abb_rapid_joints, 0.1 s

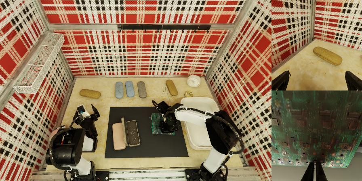R joints 34 102 62 -51 0 34, 245 -136 26, -1 -1 -100, -1 -100 1, 3. L joints -1 89 10 76 -26 -5, 349 369 137, 91 40 -7, 41 -91 8, 92. Camera -128 80 895, 64 -3 -77, -2 -100 1
T_ROB_R: MoveAbsJ [33.7,101.8,62.3,-51.4,0.2,34.2], vmax, fine, tool0;
T_ROB_R: g_MoveTo 3.4;
T_ROB_L: MoveAbsJ [-0.8,89.4,9.7,75.9,-26.1,-5.3], vmax, fine, tool0;
T_ROB_L: g_MoveTo 92.0;

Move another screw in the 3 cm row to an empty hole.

T_ROB_R: MoveAbsJ [33.6,101.7,62.5,-50.6,-0.1,30.6], vmax, fine, tool0;
T_ROB_R: g_MoveTo 0.0;
